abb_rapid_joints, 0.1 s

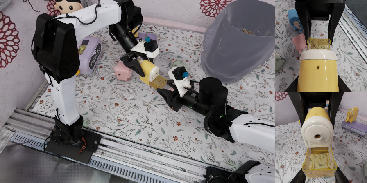R joints 47 75 27 30 -16 -3, 228 10 159, 43 85 -30, 89 -46 -2, 47. L joints -18 108 95 -86 46 101, 267 89 188, -33 -65 -69, -90 44 1, 47. Camera -134 -5 695, 50 16 -85, 28 -96 -2
T_ROB_R: MoveAbsJ [47.3,75.4,27.3,29.8,-15.5,-2.6], vmax, fine, tool0;
T_ROB_R: g_MoveTo 46.5;
T_ROB_L: MoveAbsJ [-18.2,108.3,94.8,-86.1,46.4,100.8], vmax, fine, tool0;
T_ROB_L: g_MoveTo 47.4;

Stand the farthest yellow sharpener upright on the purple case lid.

T_ROB_R: MoveAbsJ [47.3,77.1,25.8,34.9,-15.6,-2.3], vmax, fine, tool0;
T_ROB_R: g_MoveTo 33.1;
T_ROB_L: g_MoveTo 30.4;
